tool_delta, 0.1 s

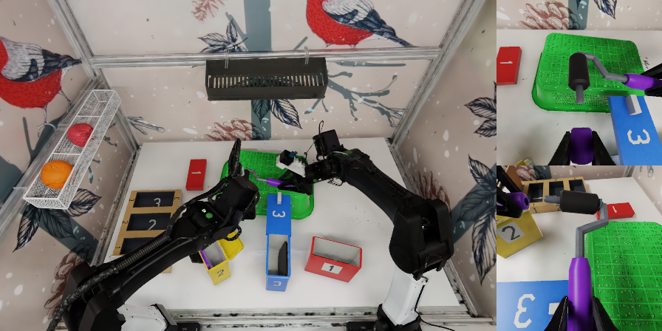R 87 700 495, -81 58 9, 12 1 99, 21. L -34 675 431, 16 64 75, 99 -11 -12, 17. Camera 894, -2 78 63, 100 3 0

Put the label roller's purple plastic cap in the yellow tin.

R500500500500500500479 L500496489498497502483
